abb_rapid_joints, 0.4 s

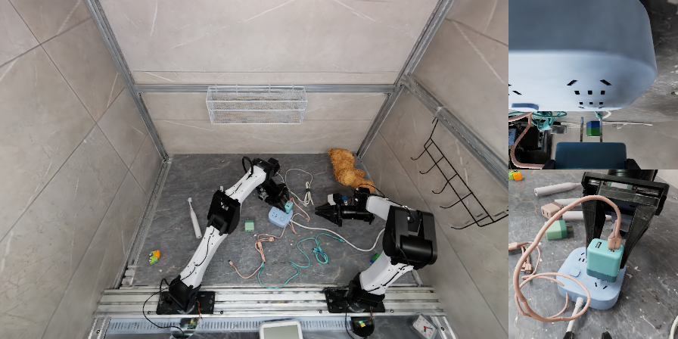R joints -13 99 53 -47 -74 -93, 303 -210 124, 20 94 -27, 98 -21 1, 17. L joints -34 150 142 -79 45 -92, 356 -83 79, -37 -60 -70, 84 -54 1, 41. Camera -121 67 886, 65 -1 -76, -1 -100 1
T_ROB_R: MoveAbsJ [-13.1,99.0,53.2,-46.6,-73.9,-93.1], vmax, fine, tool0;
T_ROB_R: g_MoveTo 16.9;
T_ROB_L: MoveAbsJ [-33.5,149.9,141.7,-79.0,45.1,-92.5], vmax, fine, tool0;
T_ROB_L: g_MoveTo 40.6;

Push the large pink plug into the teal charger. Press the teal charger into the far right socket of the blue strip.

T_ROB_R: MoveAbsJ [-13.1,99.0,53.2,-46.9,-74.3,-93.1], vmax, fine, tool0;
T_ROB_R: g_MoveTo 16.7;
T_ROB_L: MoveAbsJ [-33.3,149.5,141.8,-79.6,44.7,-93.0], vmax, fine, tool0;
T_ROB_L: g_MoveTo 0.0;
